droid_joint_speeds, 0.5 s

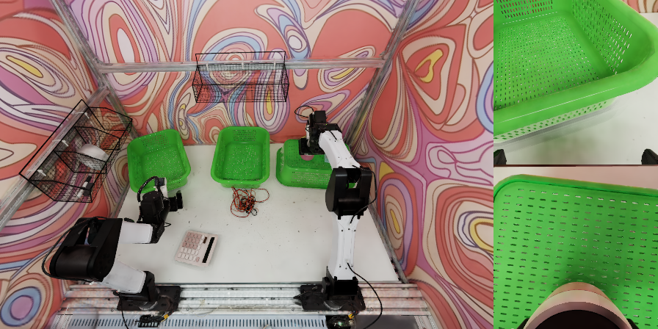R joints 1 129 120 -54 1 0, 550 -305 146, 48 -1 -88, -1 -100 1, 60. L joints -3 88 20 44 -9 1, 376 313 83, 90 12 -42, 10 -99 -8, 91. Camera -122 -52 853, 65 3 -76, 0 -100 -3

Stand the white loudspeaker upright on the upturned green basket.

[0.00, 0.01, 0.01, -0.01, 0.00, 0.00, 0.40, 0.00, 0.00, 0.00, 0.00, 0.00, 0.00, 0.00]
